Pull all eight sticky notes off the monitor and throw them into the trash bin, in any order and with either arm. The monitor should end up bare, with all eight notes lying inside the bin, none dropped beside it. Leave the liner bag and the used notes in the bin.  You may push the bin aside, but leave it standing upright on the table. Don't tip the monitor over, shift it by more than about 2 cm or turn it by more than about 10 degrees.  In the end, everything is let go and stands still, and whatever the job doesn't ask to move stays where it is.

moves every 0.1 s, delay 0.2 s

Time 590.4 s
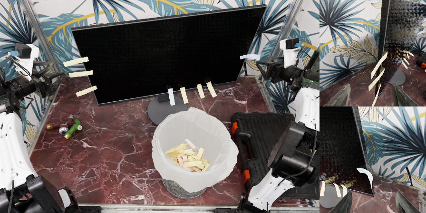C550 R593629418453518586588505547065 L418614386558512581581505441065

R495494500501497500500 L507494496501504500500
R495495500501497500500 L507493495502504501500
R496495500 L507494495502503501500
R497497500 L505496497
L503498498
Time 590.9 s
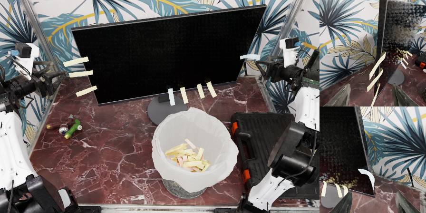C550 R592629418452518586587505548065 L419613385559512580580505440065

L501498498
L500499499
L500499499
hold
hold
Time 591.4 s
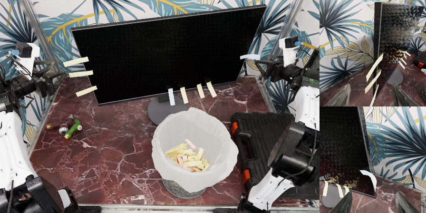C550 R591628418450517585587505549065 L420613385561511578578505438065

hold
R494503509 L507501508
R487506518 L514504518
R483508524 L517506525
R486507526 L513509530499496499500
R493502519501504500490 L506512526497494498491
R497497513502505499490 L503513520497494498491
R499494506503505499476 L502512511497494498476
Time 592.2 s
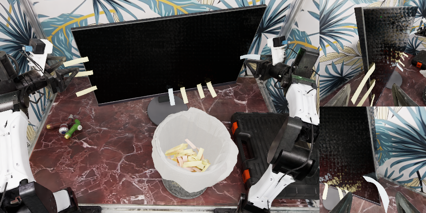C550 R584632424447519583585506553065 L429611388565510575575509434065

R498494502503504500481 L503510505497494498480
R500495500502503500471 L501508502498495498471
R502496498501503500480 L498505501499496499481
R504497496501503500471 L495505502499496499471
R504497495501503500481 L493506504498496499480
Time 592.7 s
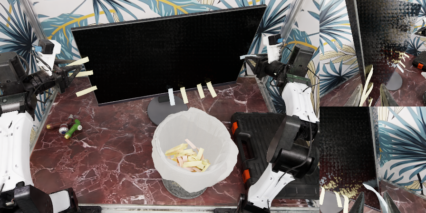C550 R582632427448518584585505552024 L433613390563511577576508436024

R507496492501503500493 L490506500498496499494
R511496489501504500500 L488506497498497499500
R514495483501504500500 L484505491498497498500
R516493477501504500500 L481505487497497498500
R507491466499503499496 L500511483496499499500
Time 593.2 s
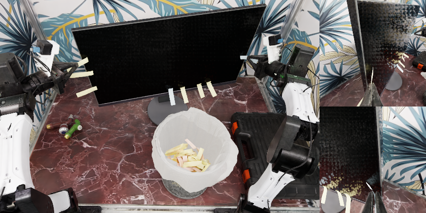C550 R581632426447518583585506553004 L432613389563510577576508436001

R493492458498501499496 L520516481494501500500
R480495454496500498496 L535519482494502500500
R474498455494500498496 L538521487493501501500
R473502458493500498496 L534525495492498501500
R480508470493501499496 L519524503492495500500
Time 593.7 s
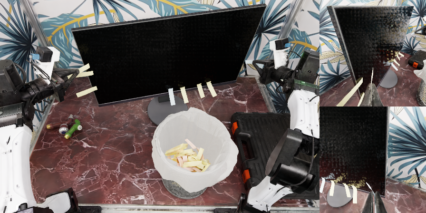C550 R583629416450519585587505550004 L435612380564511576576509435001

R481512471492502499496 L517525504491494500500
R480514469491503499496 L520524503492495500500
R475514464490503498496 L529524499492497501500
R482509471493503498496 L519520501493496500500
R484508471493503498496 L516520502494495501500
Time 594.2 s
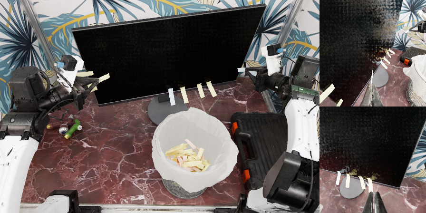C550 R572628402449526582585507551004 L452617374569516570570508429001

R484513470491504498496 L519522501494495501500
R479516465489503498496 L530524497493498501500
R484513471492503499496 L521519500495497501500
R486512471492504499496 L518517501495495501500
R486515470491504500496 L521518500496495501500
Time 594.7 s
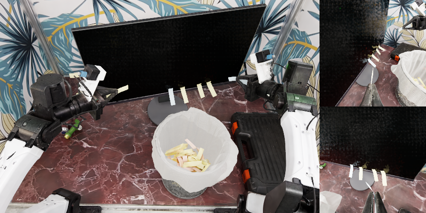C550 R562628392448532579585508552004 L464622369573521565565506425001

R481516465490503500496 L530520495495497501500
R487513471492503500496 L522517499496496501500
R488511471493503501496 L521515502496494501500
R487513471492502501496 L525515500497494501500
R483515465491501501496 L533518495496495501500
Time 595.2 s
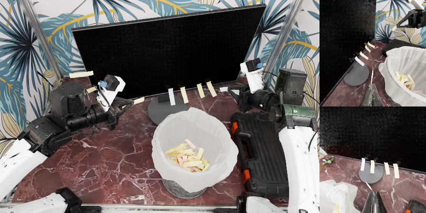C550 R553628379447537576584510553004 L477627362576526559560505420001

R488512472493502501496 L524516499497495500500
R490512472494501502496 L522515502497492500500
R489514471493501502496 L525514500498491500500
R484515466493499503496 L534514494497492500500
R489512473494500502496 L526512498498492500500
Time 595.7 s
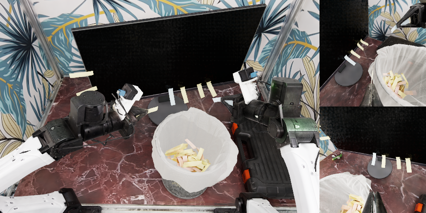C550 R545629368443540572581513557004 L488632356577530557558504419001

R492512473495500502496 L524510501498489499500
R492513475495500502496 L523505499499488498500
R490516474495498502496 L527503496499489497500
R492514477495499502496 L524501498499489497500
R498512486496502502496 L515496504500489496500
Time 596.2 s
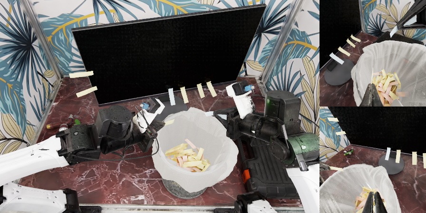C550 R538629356437540566576516563004 L500638350575535556558504419001

R500512490497503502496 L511494505500489495500
R501512492497503501496 L510494504500490495500
R500511492498502501496 L511495503500491496500
R500509494 L510497503500492496500
R501510495498503501496 L508497503500493497500
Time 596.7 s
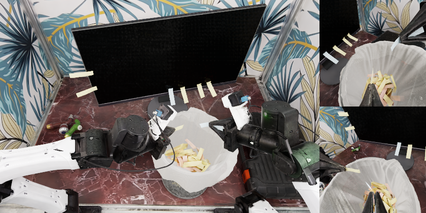C550 R533632347431541560571520567004 L508640345572537559562504422001

R502508496499503501496 L508497503500493497500
R502508497499503501496 L509497502500493497500
R502508497499502501496 L509499502500494497500
R502507499 L506499503500494497500
R503506501499503501496 L503498505500494497500
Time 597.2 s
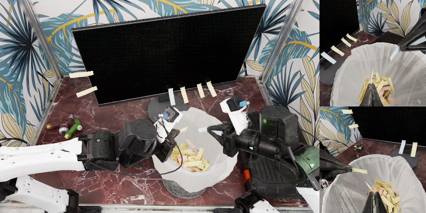C550 R532633343430541558569521569004 L511640344570537561564504423001

R503506501499503501496 L502496506500495497500
R503506502499503501496 L502496506500495497500
R503506502500503501496 L502497506500495497500
R503506502500503500496 L502498506500495498500
R503503502 L502499504501496498500
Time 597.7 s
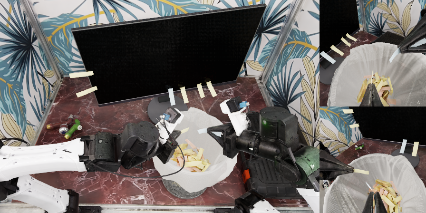C550 R532633343429541558569522569004 L512640343570537561565503424001

R501499502 L501498503
R500499502 L500498501
hold
R500498502
R500498501 L500502499
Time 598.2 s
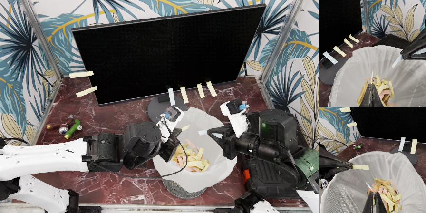C550 R532635343431541559571522567004 L512639345568535565568502427001

L500503499
L500503499
L500503499
L500503499
L500503500
R500499501500500501524 L498502501500501501528
R501498503500501501524 L495502502500501501528
